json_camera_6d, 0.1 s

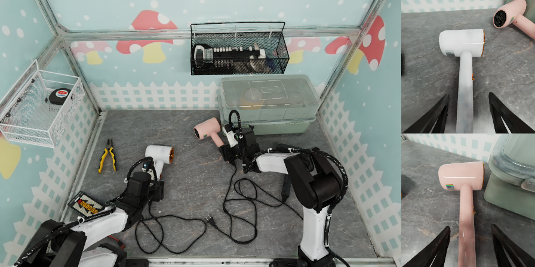R 115 55 1019, -38 -15 91, 88 -37 31, 64. L -182 189 912, 12 -20 97, 99 12 -10, 65. Camera 893, 0 -62 -78
{"right": {"position": [0.115, 0.055, 1.019], "rotation": [-0.294, -0.915, -0.278, 0.875, -0.374, 0.306], "gripper": 0.064}, "left": {"position": [-0.182, 0.189, 0.912], "rotation": [0.094, -0.973, -0.209, 0.988, 0.117, -0.098], "gripper": 0.065}}

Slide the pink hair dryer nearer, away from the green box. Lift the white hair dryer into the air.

{"right": {"position": [0.107, 0.065, 1.044], "rotation": [-0.293, -0.909, -0.297, 0.870, -0.383, 0.312], "gripper": 0.065}, "left": {"position": [-0.184, 0.195, 0.938], "rotation": [0.091, -0.963, -0.256, 0.988, 0.119, -0.097], "gripper": 0.064}}
